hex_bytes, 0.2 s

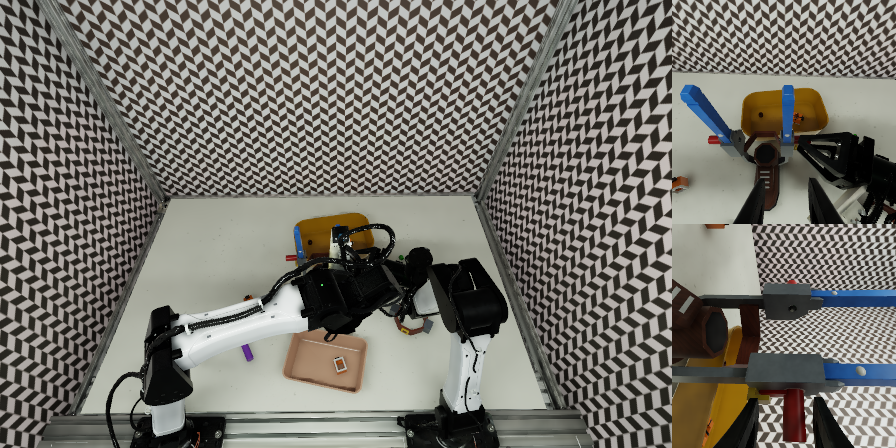R 31 748 491, -94 -1 35, 0 -100 -3, 35. L 2 618 401, -5 47 88, 100 0 5, 29. Camera 892, -1 77 63, 100 1 0

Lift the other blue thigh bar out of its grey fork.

8047FD7FF8017FE805AA1800800800800800800B1E
